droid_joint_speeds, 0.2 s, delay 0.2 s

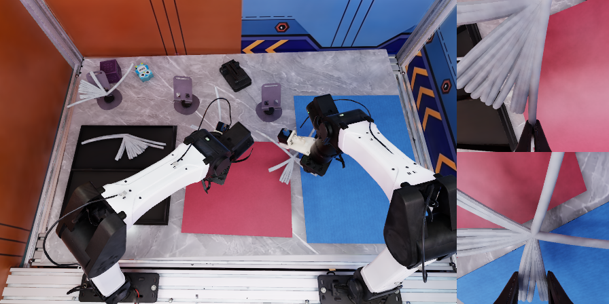R joints 16 105 74 -58 -3 -43, 321 -202 70, 2 8 -100, 86 -50 -2, 30. L joints -45 109 84 -63 -21 -26, 299 90 102, 29 21 -93, -27 -92 -30, 4. Camera 18 4 863, 40 3 -92, 1 -100 -2

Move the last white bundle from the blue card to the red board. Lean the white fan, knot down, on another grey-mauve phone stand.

[0.29, 0.03, 0.04, -0.01, 0.01, 0.28, 1.00, 0.14, -0.09, -0.10, 0.20, -0.07, 0.43, 1.00]
